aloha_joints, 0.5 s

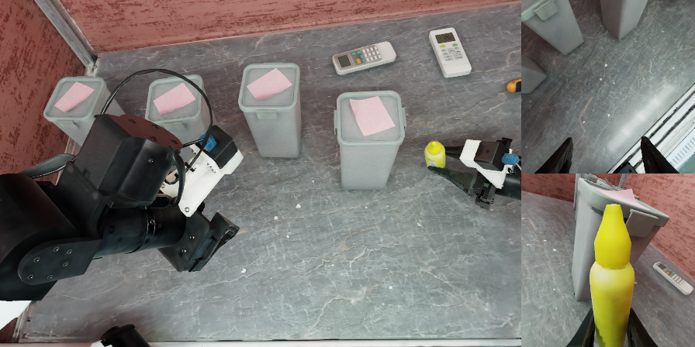R joints -2 98 29 44 -64 -42, 342 -168 103, 44 88 -21, 88 -36 32, 29. L joints -38 60 71 -71 1 1, 184 155 242, 39 -32 -86, -64 -77 -1, 60. Camera 8 4 697, 46 18 -87, 8 -98 -16
[-0.670, 1.039, 1.239, -1.244, 0.010, 0.023, 0.65, -0.037, 1.716, 0.512, 0.766, -1.113, -0.726, 0.31]

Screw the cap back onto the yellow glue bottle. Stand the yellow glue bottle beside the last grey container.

[-0.667, 1.034, 1.232, -1.256, 0.022, 0.028, 0.64, -0.097, 2.194, 0.883, 0.735, -1.470, -0.586, 0.15]
